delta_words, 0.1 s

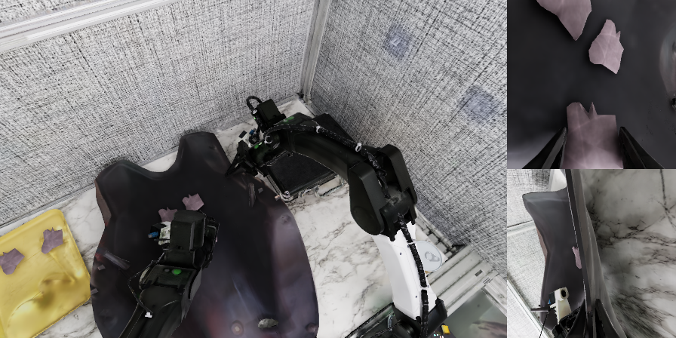R -68 641 383, -78 57 -25, 60 79 -9, 7. L -122 675 241, 6 74 67, 22 -66 72, 50. Camera 752, -1 85 53, 100 1 0

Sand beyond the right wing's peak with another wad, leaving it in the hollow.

R close 6 L left 9 down 14 near 9 tipnear 9 cw 2 close 40
